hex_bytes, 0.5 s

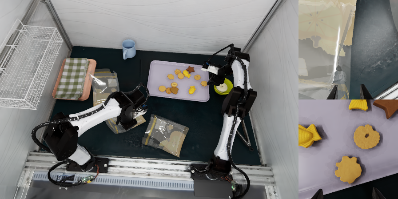R 380 893 604, -37 92 15, 40 1 92, 56. L -92 866 315, -1 100 0, 56 1 -83, 25. Camera 961, 2 88 47, 100 -2 0

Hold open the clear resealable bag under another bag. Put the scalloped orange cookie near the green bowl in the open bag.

7F98148A67F28037FD6987E784793C7F682983FBD5
